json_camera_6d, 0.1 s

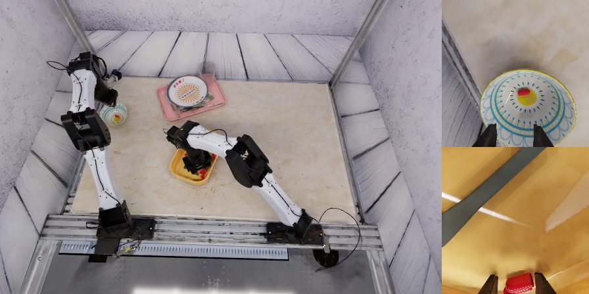R -80 96 1013, 12 59 80, 90 -40 16, 31. L -476 -191 1065, -6 30 95, 91 42 -8, 30. Camera 951, 1 -48 -87
{"right": {"position": [-0.080, 0.096, 1.013], "rotation": [-0.417, -0.699, 0.581, 0.901, -0.404, 0.160], "gripper": 0.031}, "left": {"position": [-0.476, -0.191, 1.065], "rotation": [0.418, -0.857, 0.301, 0.906, 0.416, -0.077], "gripper": 0.030}}

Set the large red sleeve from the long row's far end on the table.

{"right": {"position": [-0.079, 0.095, 1.013], "rotation": [-0.416, -0.703, 0.576, 0.900, -0.407, 0.153], "gripper": 0.022}, "left": {"position": [-0.476, -0.191, 1.065], "rotation": [0.418, -0.857, 0.301, 0.906, 0.416, -0.077], "gripper": 0.031}}
